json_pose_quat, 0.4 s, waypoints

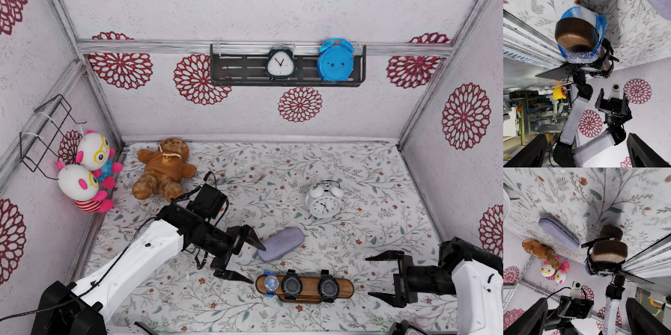R 150 -247 152, 29 72 -63, -93 4 -37, 76. L 166 46 198, -24 -80 -55, 90 -39 17, 75. Camera -113 64 882, 64 -2 -76, -1 -100 1
{"right": {"position": [0.150, -0.247, 0.152], "rotation": [0.405, -0.676, 0.598, 0.147], "gripper": 0.076}, "left": {"position": [0.166, 0.046, 0.198], "rotation": [0.318, 0.757, 0.451, -0.349], "gripper": 0.075}}

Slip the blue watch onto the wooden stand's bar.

{"right": {"position": [0.149, -0.247, 0.155], "rotation": [0.405, -0.678, 0.597, 0.144]}, "left": {"position": [0.165, 0.046, 0.195], "rotation": [0.313, 0.758, 0.450, -0.354], "gripper": 0.076}}
